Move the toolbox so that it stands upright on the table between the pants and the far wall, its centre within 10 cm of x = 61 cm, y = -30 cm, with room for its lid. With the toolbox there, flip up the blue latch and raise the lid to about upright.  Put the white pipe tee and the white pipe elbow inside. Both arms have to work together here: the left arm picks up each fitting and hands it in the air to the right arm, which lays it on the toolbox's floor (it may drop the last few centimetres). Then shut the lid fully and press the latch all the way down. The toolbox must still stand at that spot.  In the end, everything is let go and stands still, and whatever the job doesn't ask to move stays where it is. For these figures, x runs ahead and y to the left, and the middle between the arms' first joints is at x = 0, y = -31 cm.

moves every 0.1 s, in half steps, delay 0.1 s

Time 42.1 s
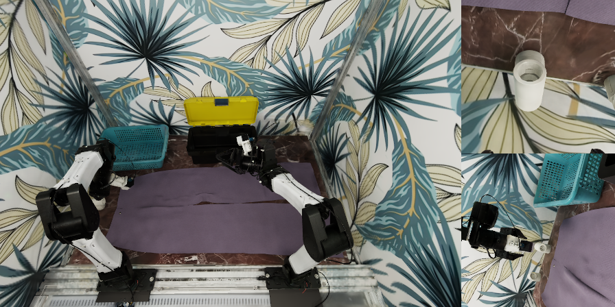C550 R492660374407519531528592527073 L366694353455588486524497403060

R505492480493496504500 L467508530513514509500
R505492482495498504500 L479486541520510511500
R505494482 L481480537522506510500
R503492482 L484478532519502509500
R503492482 L485478529519500509500
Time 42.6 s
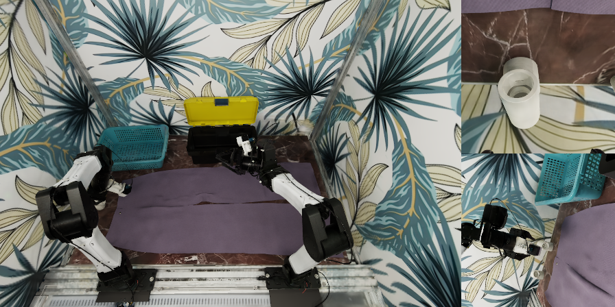C550 R492660374407519530527593525073 L363699352455588484516491402060

R503492482 L485478527519500509500
R506492484 L485478527519500509500
R505492482 L485478527519500509500
R504492484 L485478527519500509500
R502494487 L485478527519500509500
